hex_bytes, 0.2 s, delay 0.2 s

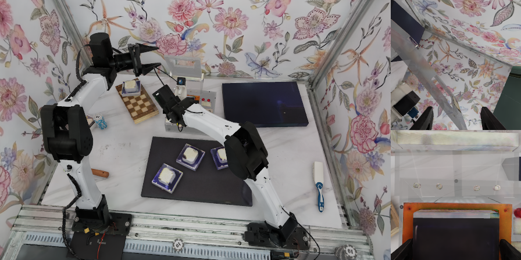R -47 736 611, 11 63 77, 99 -1 -12, 93. L -138 545 674, 94 7 34, -8 -91 40, 54. Camera 865, 0 83 55, 100 -1 0

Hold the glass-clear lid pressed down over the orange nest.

89581A76E83283B83A0008008008008008008006BB
